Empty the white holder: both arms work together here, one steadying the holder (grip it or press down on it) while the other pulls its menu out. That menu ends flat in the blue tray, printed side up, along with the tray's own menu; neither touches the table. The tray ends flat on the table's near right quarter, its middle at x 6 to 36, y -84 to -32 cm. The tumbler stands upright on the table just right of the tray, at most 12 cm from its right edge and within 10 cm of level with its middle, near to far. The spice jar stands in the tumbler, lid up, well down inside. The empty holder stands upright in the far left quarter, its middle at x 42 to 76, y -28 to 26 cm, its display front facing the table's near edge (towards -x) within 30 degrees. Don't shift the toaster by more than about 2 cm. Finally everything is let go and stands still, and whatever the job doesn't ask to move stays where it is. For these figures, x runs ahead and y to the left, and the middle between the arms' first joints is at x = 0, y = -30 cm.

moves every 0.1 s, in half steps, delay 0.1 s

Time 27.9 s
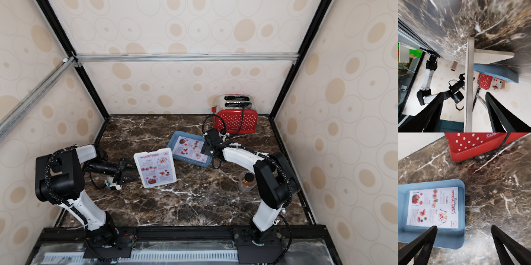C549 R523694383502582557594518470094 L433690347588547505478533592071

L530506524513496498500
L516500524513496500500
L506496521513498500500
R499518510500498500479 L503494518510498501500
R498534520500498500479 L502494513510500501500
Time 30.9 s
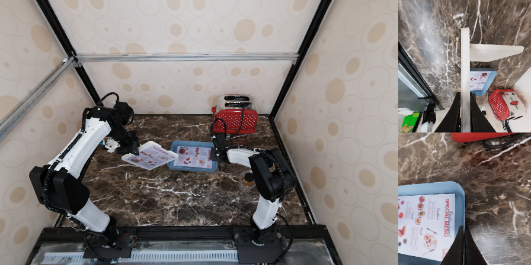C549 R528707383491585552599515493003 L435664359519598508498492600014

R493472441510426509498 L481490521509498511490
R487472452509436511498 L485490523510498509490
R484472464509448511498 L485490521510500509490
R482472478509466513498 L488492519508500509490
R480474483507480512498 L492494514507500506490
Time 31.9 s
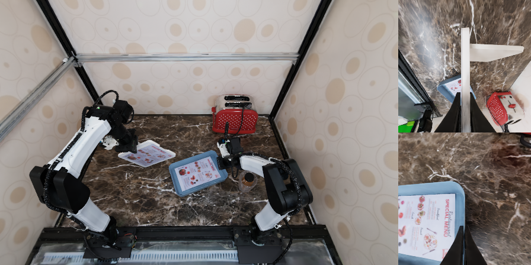C549 R530705373469584544592516535003 L432663361513598512497488599014

R493488496502500507498
R497498497
hold
hold
hold
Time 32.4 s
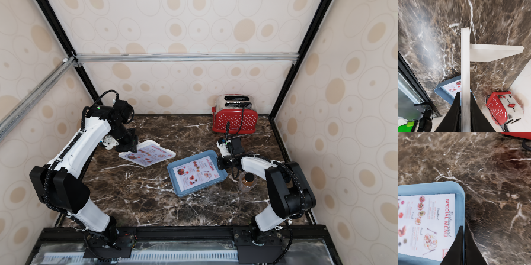C549 R529703372465583544591519536003 L432662361513598512498488599014

hold
hold
hold
hold
hold
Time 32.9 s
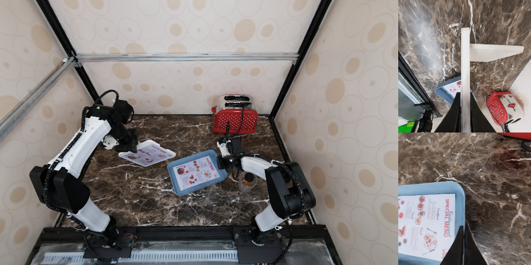C549 R529703372465582545591519536003 L432662361513598512498488599014

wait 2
R502512501
R502524501
R502536501
R502544501
R501546502
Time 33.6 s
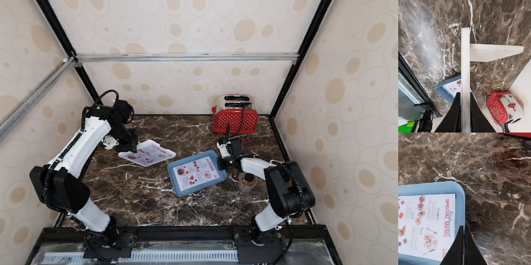C549 R529706372465582545591519536003 L432662361513598512498488599014

R501542504
R500526506
R500516506
R501510504
R502512501
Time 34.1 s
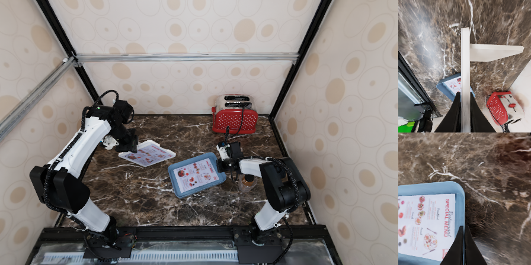C549 R529710372465582546591519536003 L432663361513598512498488599014

R502512499496500499526
R502514499496500499526
R503512497496500499519
R506512495
R509486492
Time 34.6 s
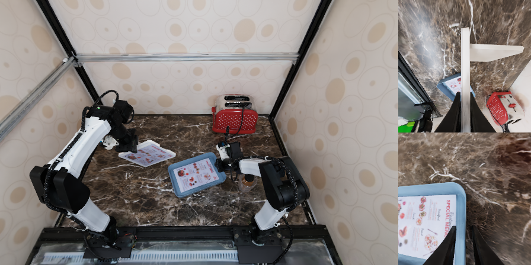C549 R528710373464581546591520536027 L432663361513598512498488599014

R512462487
R503424482501494498500
R493388483508488500500
R455376482520468508505
R425390473526450512505
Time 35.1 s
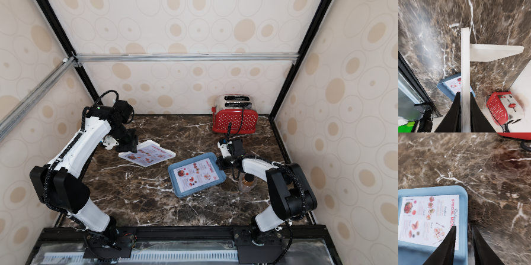C549 R528700372462580547590520537029 L432663361513598512498488599014

R402408464528436512518
R388408462531428514516
R386396470538426518524
R385384472544426522516
R383378473547426523524
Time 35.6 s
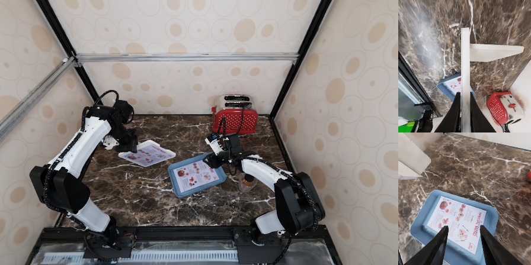C549 R511685368439567541569520570059 L432663361513598512498488599014

R383376473549424523516
R381378472549424523523
R383386471547424523515
R390400469544428522508
R397404467542430521500
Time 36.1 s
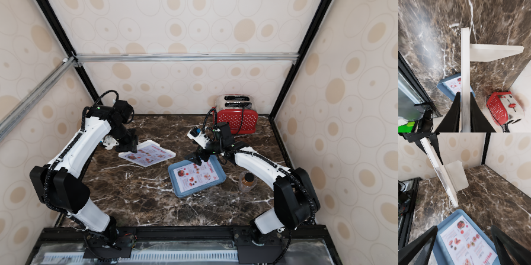C549 R489664365415548524530505595093 L432663361513598512498488599014

R419422469535442517500
R438438469528454512500
R467466471517470507500
R482484476508482502500
R493494483504488501500
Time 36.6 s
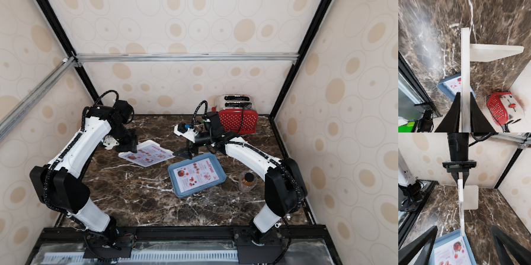C549 R476652362407536506502489599093 L432663361513598512498488599014

R494496486502492501500
R493496488502494499500
R495494490
R495494490
R497494495
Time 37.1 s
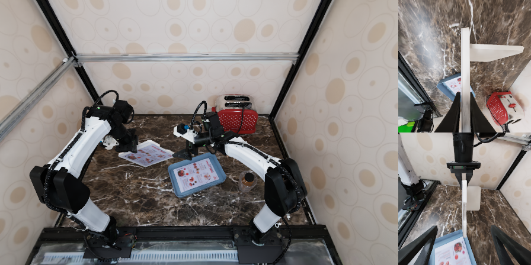C549 R475652361407536504499488599093 L432663361513598512498488599014

hold
hold
hold
hold
hold
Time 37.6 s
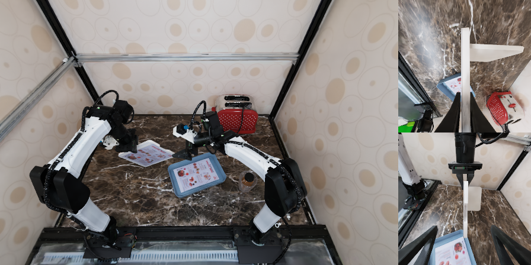C549 R475651360407537503498488599093 L432663361513598512498488599014

R486510492499500502464
R474520484499500502464
R461532478499500502480
R456548480
R461550492496508499500
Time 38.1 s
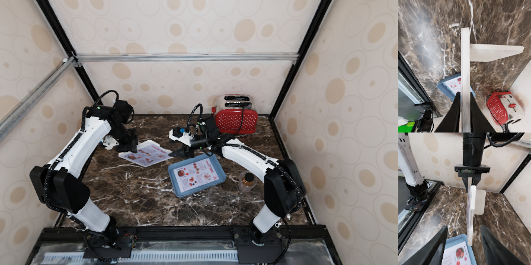C549 R470652356406535500494486599057 L432663361513598512498488599014

R465548504496510499500
R472540510498510499500
R475536513500510500500
R486528512500510500500
R495522511498510499500
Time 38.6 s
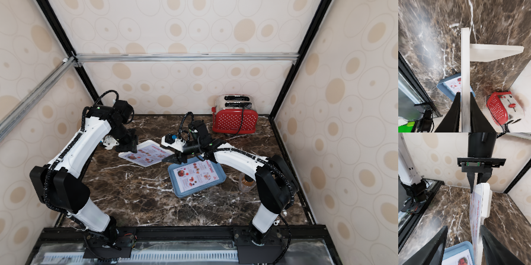C549 R463658354406535499494487599057 L432663361513598512498488599014

R501516511498510499500
R503516509498508499500
R500520508497508497489
R498522508497506497489
R496520507497506497494
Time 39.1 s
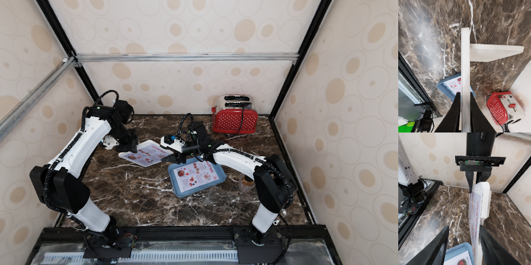C549 R463659355406535501496487599049 L432663361513598512498488599014

R496516505
R499512504
R501510504
R501510504
R501510504
R501510502
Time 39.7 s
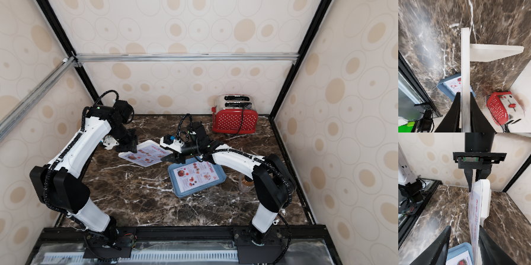C549 R462660355407535502497487599046 L432663361513598512498488599014

R502510501
R500508500
R500506500
hold
hold
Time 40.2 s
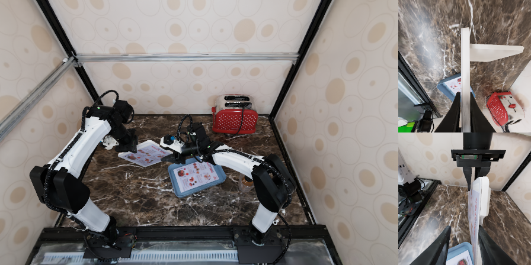C549 R462661356407536503498488599046 L432663361513598512498488599014

R498498499500500500470
R496494499500500500470
R502486494498498499484
R508478488 L505496512
R514474488 L503496511
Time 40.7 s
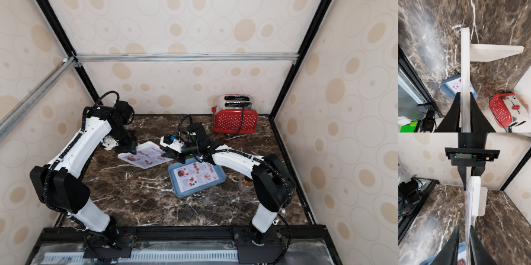C549 R462661357407536505500487599017 L432663360512599510500490600014

R521470487 L503496511
R525466487 L503496511
R530462484499494502500 L501498511
R530460482499492502500 L500498508
R529460480499492502500 L496498507
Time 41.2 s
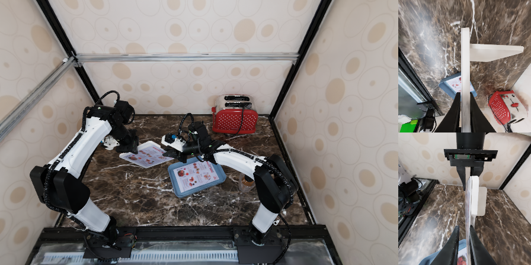C549 R464660357407537506502488599017 L433663360515598511499489599014

R528460477499490502500 L494500505
R526460475501490502500 L494500500
R525458474501488504500 L494500500
R525458472501488504500 L494500500
R523458471501488504500 L494500500
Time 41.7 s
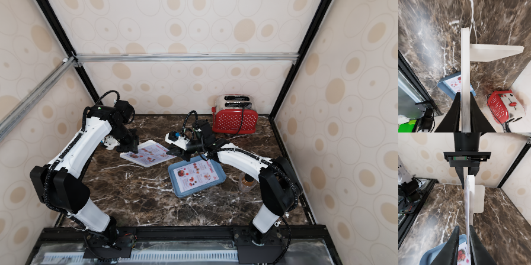C549 R468658358408538507503488599017 L434663361515598512498488599014

R523458471501488504500 L494500500
R521458473501488504500 L494500500
R519458472502488507500 L496500501
R518456480502488507483 L496500499
R519454487502488507483
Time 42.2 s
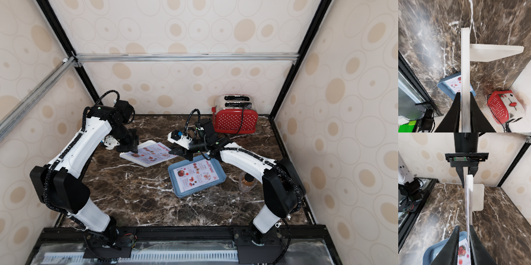C549 R471657358408539508504489599011 L433663361514598512499488599014

R521450487502486507495
R521448492502488507500 L499498504
R525444493502488507500
R530440492500488506500
R543432490500488506500
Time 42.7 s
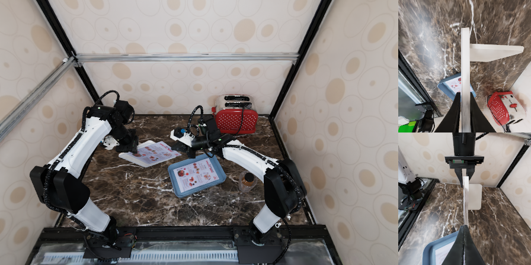C549 R474655360408539506502488599000 L433663361513598512499488599014

R553428485502490507500
R578412478502490507500
R600398474502492507500 L502500494
R612388473502494507500 L502500494
R617388471502494507500 L500502492
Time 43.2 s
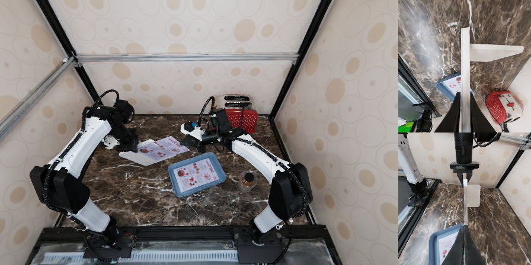C549 R485646361408538504499488599000 L433662362514598514497486599014

R612398469500494506500 L499504489494502500490
R606406467499494504500 L499504489493504502490
R597418462497494503500 L500504487493504502490
R589428460495494503500 L501504490496504501490
R572466434475500499500 L502506492
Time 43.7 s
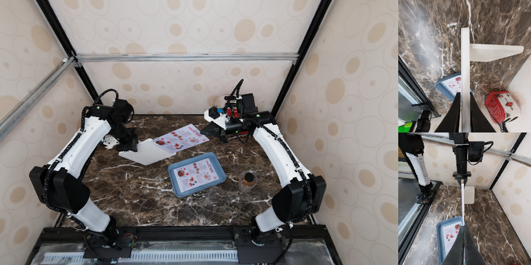C549 R506629361407537507501486599000 L432662362513598514497486599014

R557498407455506497500 L506504495
R536518396436512497500 L507504498
R522514400432518498500 L506504500
R505524426427518501500 L506504500
R497542453420518501500 L506504500
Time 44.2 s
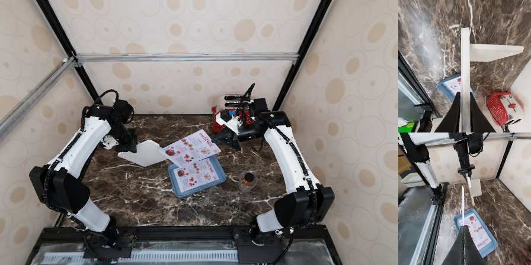C549 R514631350409541503509513599000 L432662361512598512498488599014

R495570474416514502500 L504504499
R495584482415510504500 L504504501
R499598489415510504500 L502504501
R504600495417510506500
R511596505420512507500
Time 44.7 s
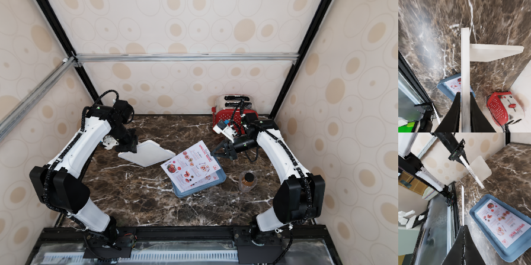C549 R514651347411543489519559579000 L432663361513598512498488599014

R514596517422514510500
R520594537424520510500
R522590551424524510500
R523574570432528511500
R522558586440530511500
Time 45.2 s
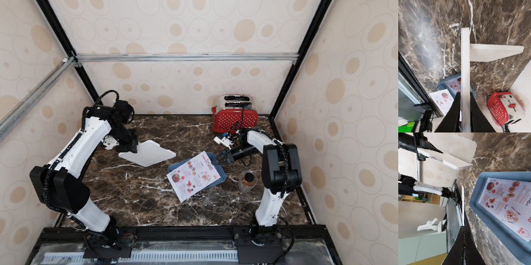C549 R518677354409536477526589537000 L432663361513598512498488599014

R517526582457528512500
R512508571469524512500
R506486542480518511500
R503476524486512511500
R502472513493510510500
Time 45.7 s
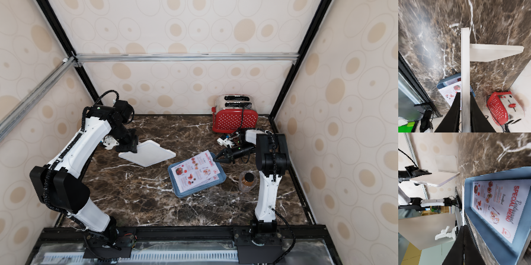C549 R520688365407530481528595512000 L432663361513598512498488599014

R503472511495508509500
R503474509493508508500
R503474509495506509500
R502476507495506509500
R501482502496504505500
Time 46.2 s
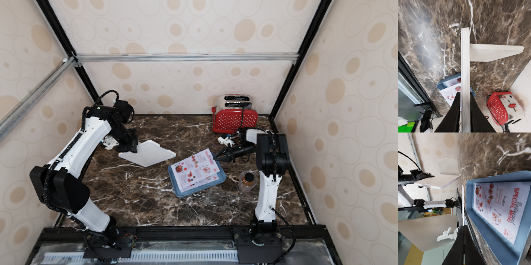C549 R520686367406528483526596510000 L432663361513598512498488599014

R499492498
R499498498
hold
hold
hold
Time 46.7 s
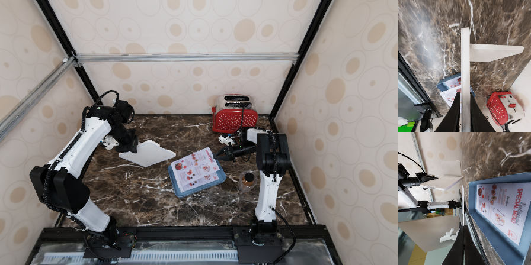C549 R520685367405526484525597508000 L432663361513598512498488599014

R501518498501496498500 L506496514497498491490
R501536496501496496500 L513494527494496479490
R501554496502494494500 L523496555487492459490
R501568496502494492500 L533502579484488443490
R501572496504494493500 L546514591480488429490
R502574494504494493500 L556522592478488420490
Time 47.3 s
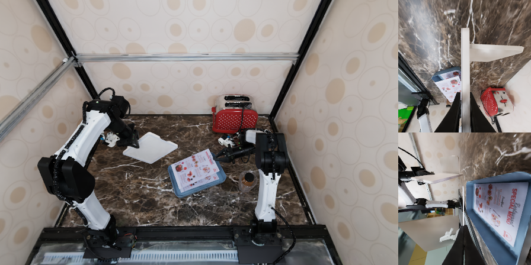C549 R521690367405525483525597507000 L434663370529595508490495599014

R503570497506494493500 L564530592478490412490
R503566497506494493500 L567534596480488408490
R503550497506496495500 L567542597482486407490
R502536494506496495500 L567546596483484405490
R502526494506496495514 L559538581487486417490
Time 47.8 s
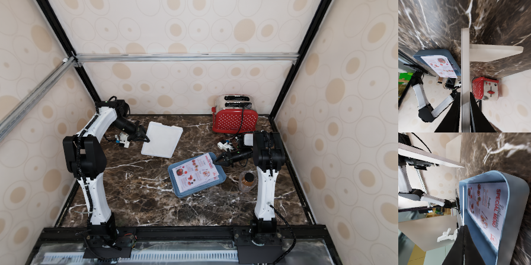C549 R521699367405526482525597507000 L441677388567575500482516597014

R502520494504496495514 L549530565490488428490
R504522495506496487511 L535522542497492449490
R504522495508496480500 L525524526496494463490
R506522495514496460500 L517530512496496472490
R507512504523498444500 L513540506492496477490
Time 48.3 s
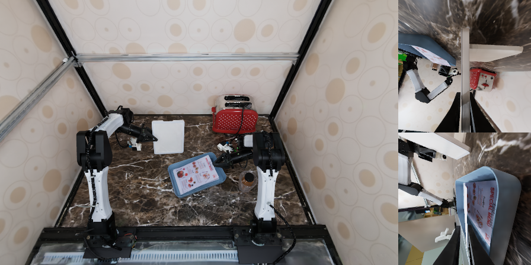C549 R521702366406530482529595508013 L446687397584554502483523596014

R509500511532498436500 L512534502491498481490
R511500518532500436500 L508528500490498484490
R527490521521504452500 L504524499489498488490
R542478521512506468500 L505522497488498490490
R543442517506504481518 L506520495488498492540
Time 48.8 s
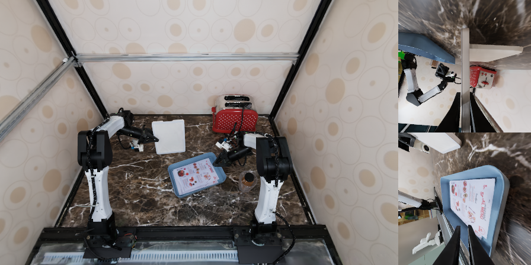C549 R522701366420559485555581522013 L447689398587549503484522596014

R539406516506502487518 L504520495488498492540
R528396511507500492518 L504518495488498492532
R521404500506498493509 L502518492487498494500
R513440491502498494505 L486506492490498497506
R511468491 L471490493494500500505
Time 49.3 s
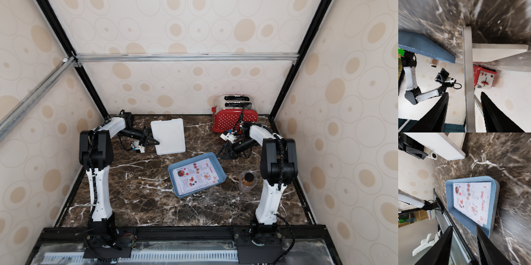C549 R527687369423563488559577522039 L448691398589546502484526595056

R508482494 L447472495498500501510
R506484500506500495500 L432462496499500502508
R507484504507500496500 L440462492501502502508
R507484506509500497500 L452468486
R507486506509500497500 L479480481498506501500
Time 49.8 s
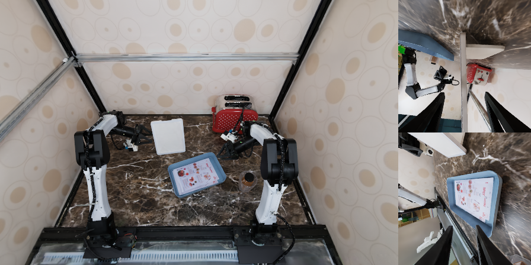C549 R528686367424563486560578520039 L437687399589545505481527594069

R505488506507500498500 L493490481497506503500
R501494504 L500494485497506503500
L501496490499506504500
L502496492499504504500
L502496494
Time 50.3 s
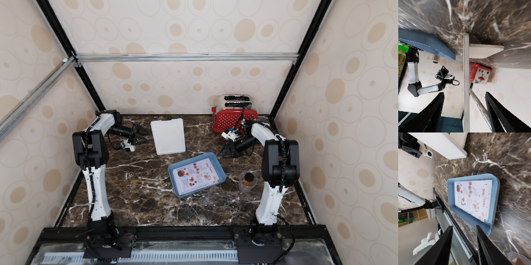C549 R529684368424564488561576523039 L435686398589545503482528594070

L499496496
L499496498
hold
hold
hold
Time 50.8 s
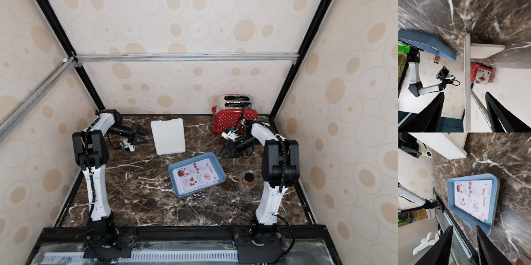C549 R529684368424564488561576523039 L435685397589545502483528594070

hold
hold
hold
hold
hold
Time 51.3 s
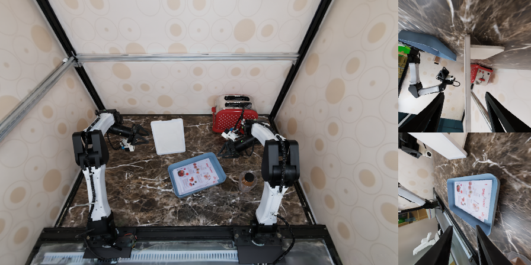C549 R529684368424564488561576523039 L435685397589546502483528594070

hold
hold
hold
hold
hold
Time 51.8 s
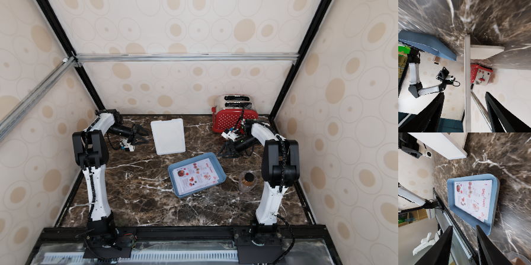C549 R529684368424564488561576523039 L435685397589546502483528594070

hold
hold
hold
hold
hold
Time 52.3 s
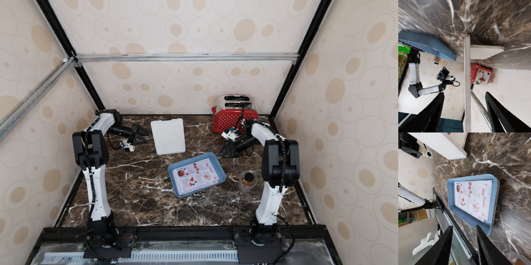C549 R529684368424564488561576523039 L435685397589546502483528594070

done
